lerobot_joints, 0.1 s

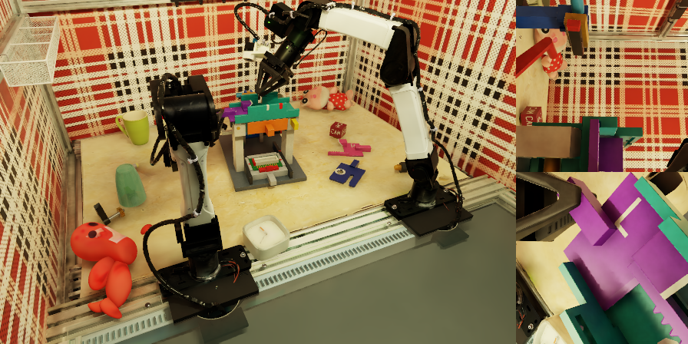R joints 35 115 125 -75 -34 6, 321 32 269, -4 65 -76, 57 -61 -55, 29. L joints -6 85 25 60 44 -89, 347 146 206, 62 -78 0, 0 -1 100, 16. Camera -517 394 640, 75 -32 -58, -39 -92 0
{"right_j1.pos": 34.7, "right_j2.pos": 115.1, "right_j3.pos": 125.0, "right_j4.pos": -75.1, "right_j5.pos": -33.6, "right_j6.pos": 6.4, "right_grip.pos": 31, "left_j1.pos": -6.3, "left_j2.pos": 84.7, "left_j3.pos": 24.7, "left_j4.pos": 59.9, "left_j5.pos": 43.8, "left_j6.pos": -88.9, "left_grip.pos": 17}

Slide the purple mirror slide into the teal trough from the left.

{"right_j1.pos": 34.7, "right_j2.pos": 115.1, "right_j3.pos": 125.0, "right_j4.pos": -75.1, "right_j5.pos": -33.6, "right_j6.pos": 6.4, "right_grip.pos": 30, "left_j1.pos": -9.0, "left_j2.pos": 85.4, "left_j3.pos": 25.1, "left_j4.pos": 60.2, "left_j5.pos": 43.0, "left_j6.pos": -88.9, "left_grip.pos": 0}
